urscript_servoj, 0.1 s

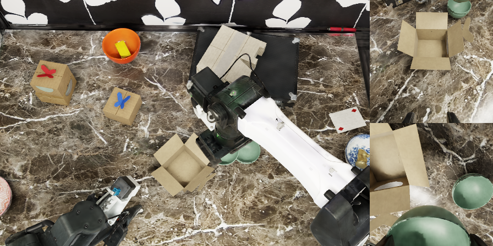R joints 39 109 102 -81 0 4, 282 -75 150, 1 1 -100, 56 -83 0, 69. L joints -55 35 32 -37 -10 -7, 155 128 158, 55 -52 -65, -69 -72 0, 30. Camera -1 -3 939, 40 2 -92, 1 -100 -2
servoj([0.6771, 1.9077, 1.7723, -1.4172, 0.0003, 0.0733]) # right
rq_move(66) # right
servoj([-0.9676, 0.6120, 0.5500, -0.6475, -0.1689, -0.1232]) # left
rq_move(173) # left

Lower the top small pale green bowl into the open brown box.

servoj([0.7676, 1.9461, 1.8086, -1.4206, 0.0047, 0.0609]) # right
rq_move(80) # right
rq_move(171) # left
